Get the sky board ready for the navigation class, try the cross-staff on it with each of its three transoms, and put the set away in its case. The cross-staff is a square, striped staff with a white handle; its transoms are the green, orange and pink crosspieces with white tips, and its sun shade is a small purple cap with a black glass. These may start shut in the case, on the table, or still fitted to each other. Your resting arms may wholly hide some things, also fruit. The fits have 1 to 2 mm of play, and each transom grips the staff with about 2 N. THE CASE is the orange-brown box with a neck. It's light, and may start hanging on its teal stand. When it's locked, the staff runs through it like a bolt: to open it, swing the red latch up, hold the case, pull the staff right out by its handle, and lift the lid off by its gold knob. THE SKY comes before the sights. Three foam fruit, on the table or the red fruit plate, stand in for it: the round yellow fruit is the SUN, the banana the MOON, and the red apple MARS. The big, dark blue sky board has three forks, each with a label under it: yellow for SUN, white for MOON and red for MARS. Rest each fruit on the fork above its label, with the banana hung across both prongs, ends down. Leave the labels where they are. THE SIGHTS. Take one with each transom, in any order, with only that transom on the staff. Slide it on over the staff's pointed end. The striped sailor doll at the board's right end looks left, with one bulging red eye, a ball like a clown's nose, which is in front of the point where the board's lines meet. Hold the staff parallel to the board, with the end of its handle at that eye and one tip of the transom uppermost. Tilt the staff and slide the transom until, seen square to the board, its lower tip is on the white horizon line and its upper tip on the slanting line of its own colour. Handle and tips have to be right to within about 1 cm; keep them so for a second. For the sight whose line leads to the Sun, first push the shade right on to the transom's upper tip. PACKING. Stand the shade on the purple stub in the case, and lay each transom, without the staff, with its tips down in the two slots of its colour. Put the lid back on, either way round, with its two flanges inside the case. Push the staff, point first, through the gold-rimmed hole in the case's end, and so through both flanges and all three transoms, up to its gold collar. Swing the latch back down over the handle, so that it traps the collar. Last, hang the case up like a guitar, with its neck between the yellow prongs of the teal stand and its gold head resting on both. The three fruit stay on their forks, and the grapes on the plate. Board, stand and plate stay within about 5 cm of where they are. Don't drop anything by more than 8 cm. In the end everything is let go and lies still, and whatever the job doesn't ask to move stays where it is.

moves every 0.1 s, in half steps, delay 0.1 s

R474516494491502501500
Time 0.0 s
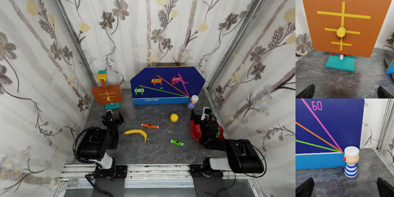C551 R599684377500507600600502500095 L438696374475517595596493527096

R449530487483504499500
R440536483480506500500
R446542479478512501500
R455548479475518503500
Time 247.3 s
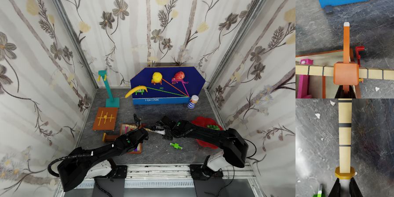C551 R534706340483594530519473595014 L487705343509572569599503485008

R540500482495498496490 L495506496
R542500483495498496490 L495506496
R540500482495498496490 L495506496
R537502483495500496490 L495506496
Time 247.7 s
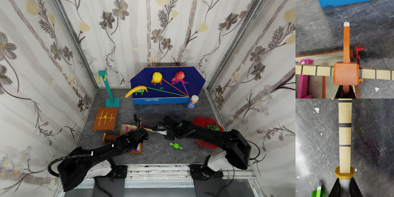C551 R537706339483594530519473594014 L487705343508572569599503485008

R537502483495500496490 L497506497
R536502482495500496490 L497506497
R537500483494498498490 L499506497
R539500484494498498490 L499504497
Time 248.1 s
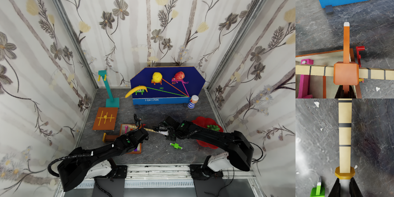C551 R540706338484594530519473594014 L487705343508572569599503485008

R537500483494498498490 L499504497
R535500484 L499504497
R533500483 L499504497
R532500485
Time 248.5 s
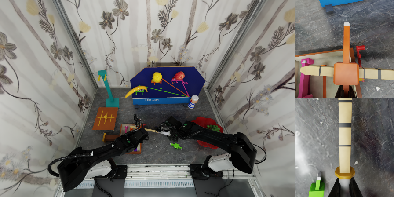C551 R543706338484594530518473595014 L487705342508572569599504485008

R532500485
R532498485
R530500485
R532500485
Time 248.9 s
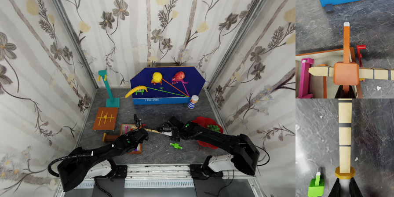C551 R546706337484594529518474595014 L486706342508572569599504485008

R530500485
R530500486
R530498486
R530500486
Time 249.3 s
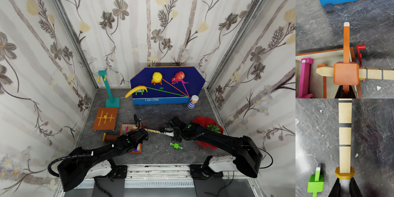C551 R548706336484594529518474595014 L486706342508572569599504485008

R530500486
R530500485
R530500485
R530500485
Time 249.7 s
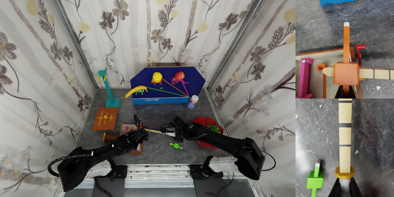C551 R551706336484594529518474595014 L487706342508572569599504485008

R530500485
R530500485
R530502485
R530502485
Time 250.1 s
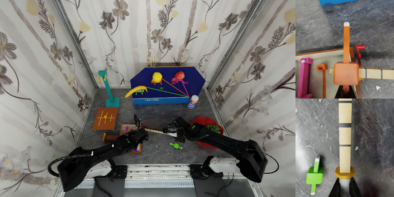C551 R554706336484594529518474595014 L487706342508572568599503485008

R530502485
R528502486
R529502484
R529502484
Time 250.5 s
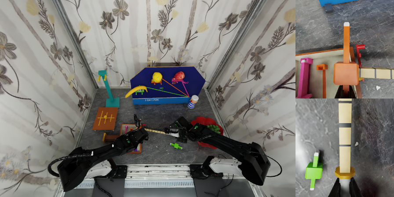C551 R556705335484594529518473595014 L487706342508572568599503485008

R527502483
R526504485
R524504484
R524504484 L501498503
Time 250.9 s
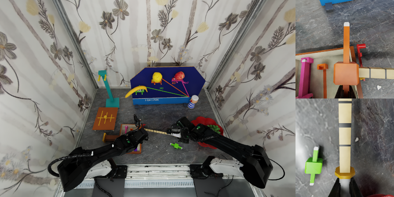C551 R559705335485594529517473595014 L486706342508573568599504485008

R524504484 L501498503
R526504485 L504496502
R524506484 L506496502
R520506484 L506496502
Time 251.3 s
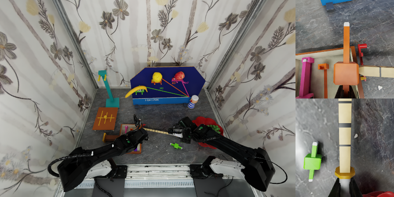C551 R561705334484594530518473595014 L486706342507573568599504485008

R514508482494500500490 L506496502
R512510481494500500490 L506496502
R512510481492500499490 L506496502
R512510481492500499490 L504496502
R511510483494500500490 L504496502
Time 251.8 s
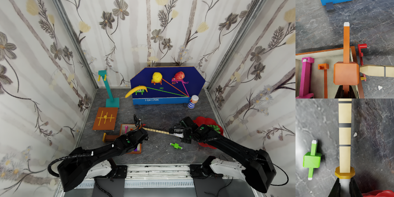C551 R562705334484594530518473595014 L486706342507573568599504485008

R511508485 L506496502
R508506490 L504496502
R503502497 L504496502
L504496502
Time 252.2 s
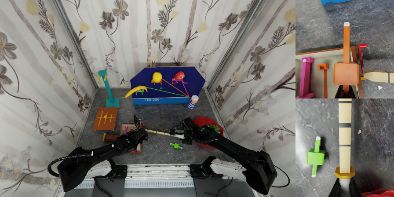C551 R564706332484595528518475595014 L486706342507573568599504485008

L504496502
L504496502
L504496502
L504498502
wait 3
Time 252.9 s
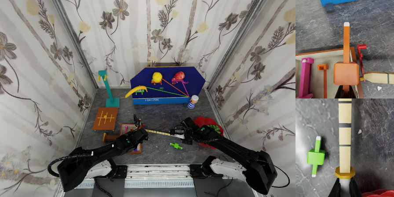C551 R564706332484595528518475595014 L486706342507572569599504485008

hold
L481500494496498498493
L462500488492496499493
L445500466480490500493
L437510443468488504493
L449522440466492508493
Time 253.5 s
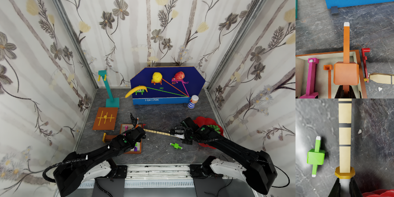C551 R564706332484595528518475595014 L482703342507573568599500489008

L453522441465488505493
L460518446468488504493
L461514449471486501493
L467512456476488501493
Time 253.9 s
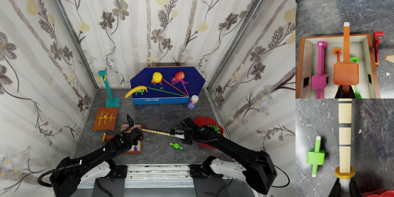C551 R564706332484595528518475595014 L477705335503581558600501493008

L473518465480490500493
L480522474484494502493
L486524481488496502493
L487528484490496502493
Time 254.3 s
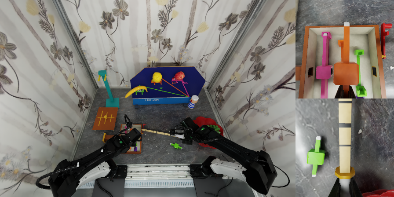C551 R564706332484595528518475595014 L474706332502584554600500497008

L485534483490496502493
L485540483490496504493
L487534484490496502493
L488526486490498502493
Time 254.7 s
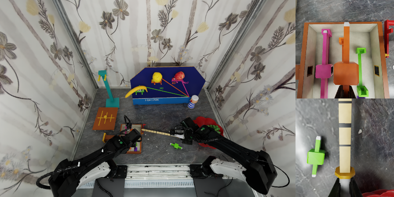C551 R564706332484595528518475595014 L474708331501585553600500497008

L490520487493498501493
L490520487493498501493
L490520487492498503493
L488520486492498503493
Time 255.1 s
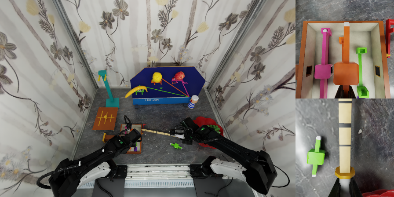C551 R564706332484595528518475595014 L474708331501585552600500498008

L490516487492498503493
L491512490
L494508493
L493506495
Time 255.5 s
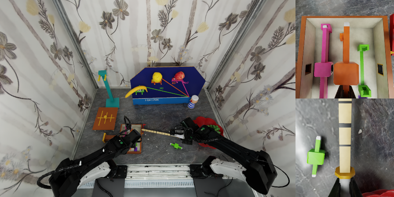C551 R564706332484595528518475595014 L473710330501586550600500498008

L495504496
L496502498
hold
hold
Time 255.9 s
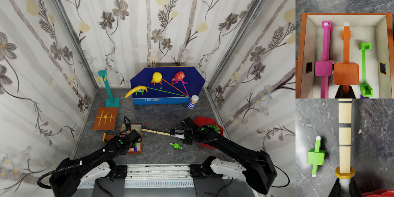C551 R564706332484595528518475595014 L472711329500587549600501499008

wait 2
L500506500
L500514500
L500518500502500501493
L503518503
L506512507507498499493
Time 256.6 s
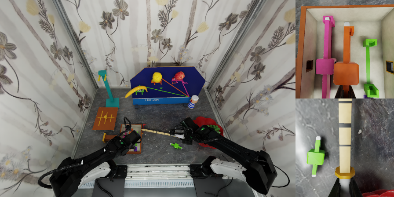C551 R564706332484595528518475595014 L471714328498588547600503499008

L509510510508498497493
L508506512508498497493
L508500512508498497493
L508496512510498498493
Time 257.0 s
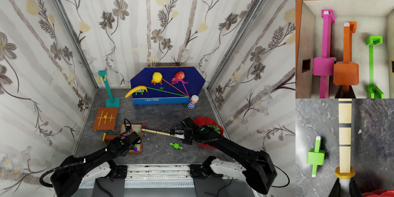C551 R564706332484595528518475595014 L471716328498588547600503500008

L506494511507500499493
L504494510507500499493
L505494509507500499493
L505494509507500499493
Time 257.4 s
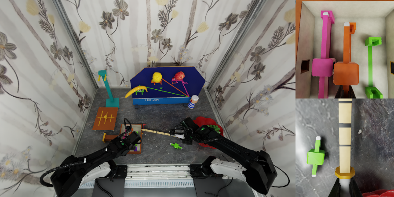C551 R564706332484595528518475595014 L471716328498588548600502500008

L503496508506500500493
L501496507
L500498504
hold
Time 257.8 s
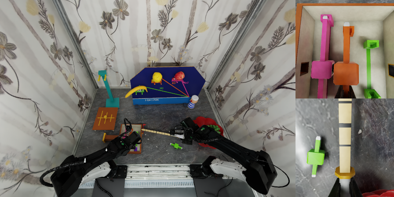C551 R564706332484595528518475595014 L472716329498587550600502500008

hold
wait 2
L503490499
L504480500
L504486502500502500493
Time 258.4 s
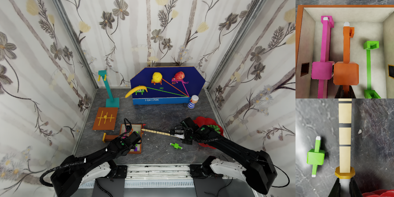C551 R564706332484595528518475595014 L472716329498587550600502500008

L505492504
L505498504
L505500504
L505500504
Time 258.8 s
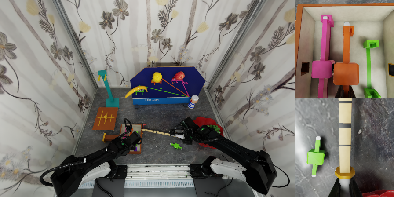C551 R564706332484595528518475595014 L472716329498587550600502500008

hold
hold
hold
hold
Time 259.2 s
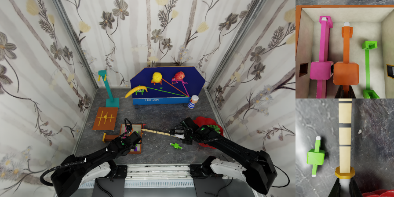C551 R564706332484595528518475595014 L472716330499586551600502500008

L500504500
L500510500
L500516500
L500516500
L502510501
L500506500
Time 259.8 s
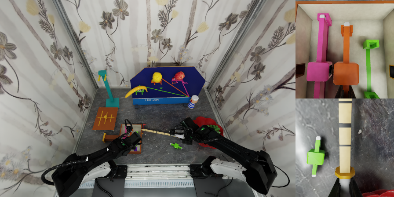C551 R564706332484595528518475595014 L472718330499586551600502500008

L499504497
L499504497
L499504497
L499504497
L499504497
L499504497
L500504496
L500504496
L500504496
L499504497
L499504497
L500504496
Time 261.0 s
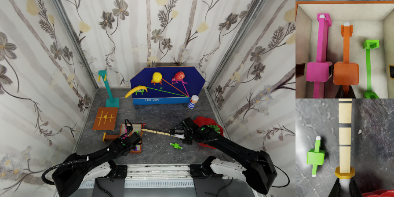C551 R564706332484595528518475595014 L472718330499586552600502500008

L500504496
L500502496
L499502497
L500502496
L500502496
L500502496
L497502497
L499502497
L499502497
L500502496
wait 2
L501492509
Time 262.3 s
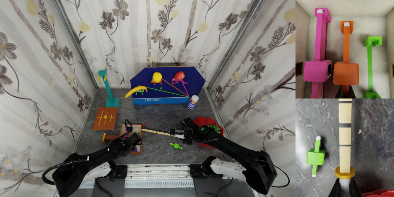C551 R564706332484595528518475595014 L472719328499587549600502499008

L502492510506498500493
L502492510506498500493
L502492510506498500493
L502490510507498499493
L502490510507498499493
L502492510
L502492510
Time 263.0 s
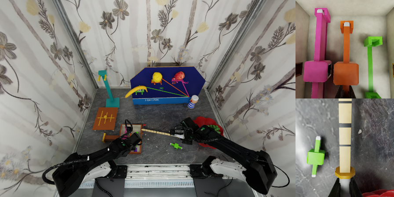C551 R564706332484595528518475595014 L472719329498587549600503499008

L503492508
L502494505
L504494506
L503496503
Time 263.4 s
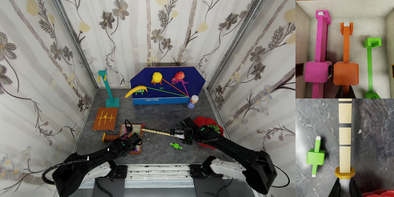C551 R564706332484595528518475595014 L472719329498586550600503499008

L504498502
L504498502
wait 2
R515486500500514504490 L502506501
R532474502501530509490 L503512499
R547462502500542515490 L501512498498500499515
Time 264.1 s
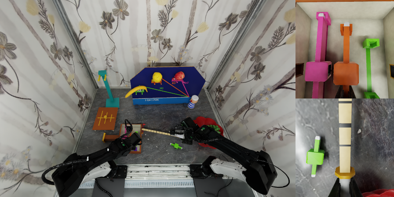C551 R565705333484594529523475594013 L473718330499586552600501500008

R551456498499548517490 L498514495497500501515
R548458494497548518490 L496514494495502502513
R544458493496546520490 L491516490494502504500
R539456495496544520490 L492486488493502506500
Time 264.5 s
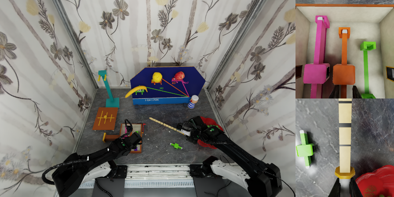C551 R573700334486593535545475586013 L474718331500585553600499500021

R534452497498542521490 L493458486493504506500
R520456498499532519490 L494444489493504506500
R523456497500534522490 L513438490492514508500
R528452496500538522490 L521452485488522512500
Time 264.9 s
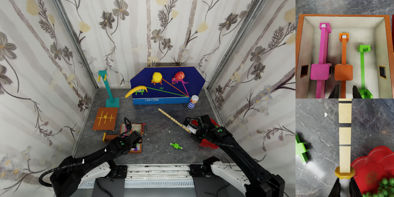C551 R581695335487592538564478574013 L474711332501584554600499500021

R535446499501542524490 L537472479483536519500
R534442501503544525490 L548484479481544520500
R535444499503544525490 L559494477480552522500
R534446497503544525490 L563494479481554520500
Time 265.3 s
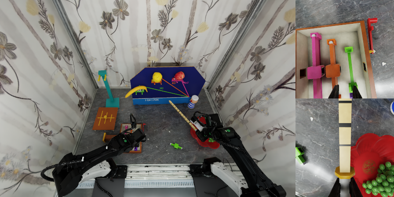C551 R589688336490590542583484554013 L482705331504586550598506483021

R533446499503544525490 L568494478481556520500
R533446499503544525490 L569492481481556518500
R532446501503542525490 L569494481481558518500
R532446501504542526490 L569496479481558518500
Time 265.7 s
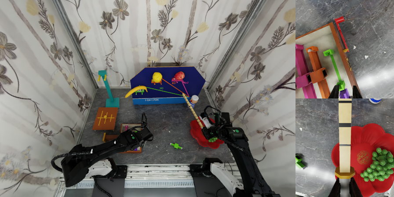C551 R597682336493589545594490533013 L492703331508589544591512461021

R517458501504528521490 L568498478481558518506
R500472500504514517490 L568500477481558518506
R487482499502502512490 L566502478480558517505
R485484500502500510490 L566504478479560519500
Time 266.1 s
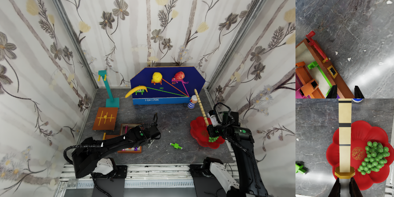C551 R602678336495588547598497517013 L505702330511593536575516436027

R486482503503498508490 L566504478479560519500
R488482504504498506490 L567506476481560520500
R490484504505498504490 L564510472481560518500
R492492503 L562512472479560519500
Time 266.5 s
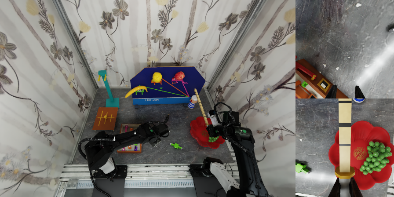C551 R601676336493587548599499517013 L517703330512595528554517418028

R496496500 L559514473479560519500
L561514474479558519500
L559518473479558519505
L558520470479560519505
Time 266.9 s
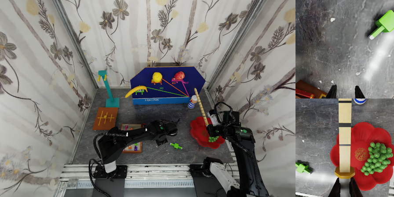C551 R600676336492587548598500517013 L529704330511597520530515406030

L555522471478560521500
L554522470478560521500
L549522471478556521500
L537520470479550519500
